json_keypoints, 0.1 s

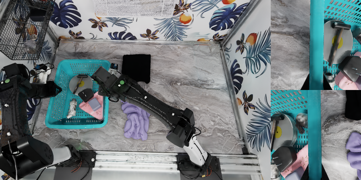R 312 149 178, 37 37 -86, 2 -92 -39, 13. L 300 383 185, 41 -25 -88, 8 -95 31, 13. Camera 1 -1 871, 41 2 -91, 3 -100 -1
{"right": {"points": [268.3, 104.7, 280.8, 312.1, 163.8, 184.6, 312.6, 133.2, 171.8]}, "left": {"points": [250.7, 413.2, 290.1, 300.9, 367.5, 189.8, 298.2, 398.5, 179.7]}}

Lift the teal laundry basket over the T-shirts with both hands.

{"right": {"points": [266.6, 109.1, 245.8, 317.2, 159.2, 148.1, 317.0, 132.2, 138.4]}, "left": {"points": [263.6, 421.3, 248.6, 315.0, 369.9, 152.0, 314.4, 396.6, 141.8]}}
